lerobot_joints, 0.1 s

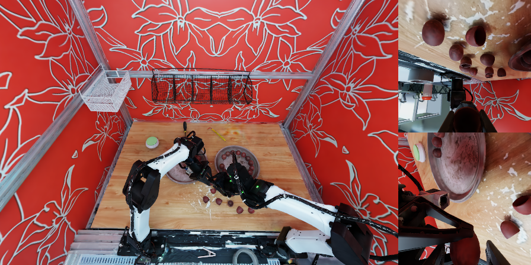R joints 47 76 45 -8 -10 81, 236 -6 134, 38 66 -64, -32 -56 -77, 42. L joints -30 112 89 -68 47 -90, 245 9 128, -39 -62 -68, 85 -52 0, 28. Camera -92 60 861, 66 0 -75, 1 -100 1
{"right_j1.pos": 47.2, "right_j2.pos": 76.3, "right_j3.pos": 44.7, "right_j4.pos": -8.3, "right_j5.pos": -9.7, "right_j6.pos": 81.2, "right_grip.pos": 43, "left_j1.pos": -30.4, "left_j2.pos": 112.0, "left_j3.pos": 88.8, "left_j4.pos": -67.6, "left_j5.pos": 46.9, "left_j6.pos": -89.5, "left_grip.pos": 29}

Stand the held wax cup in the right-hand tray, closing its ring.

{"right_j1.pos": 47.2, "right_j2.pos": 76.9, "right_j3.pos": 45.4, "right_j4.pos": -8.7, "right_j5.pos": -10.0, "right_j6.pos": 81.0, "right_grip.pos": 43, "left_j1.pos": -30.4, "left_j2.pos": 112.0, "left_j3.pos": 88.8, "left_j4.pos": -67.6, "left_j5.pos": 46.9, "left_j6.pos": -89.5, "left_grip.pos": 24}
